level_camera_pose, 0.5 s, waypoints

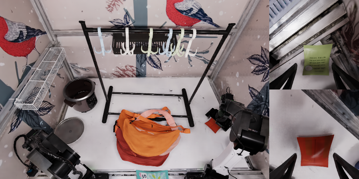R 511 856 445, 14 98 11, 60 1 -80, 90. L -435 853 215, -9 98 -18, -84 2 55, 85. Camera 882, -1 76 65, 100 1 0
R628714361514598511560501420090 L391713304491598482416502555085

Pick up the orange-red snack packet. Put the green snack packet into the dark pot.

R628718361515598510560499420090 L390717305490598482417502555084
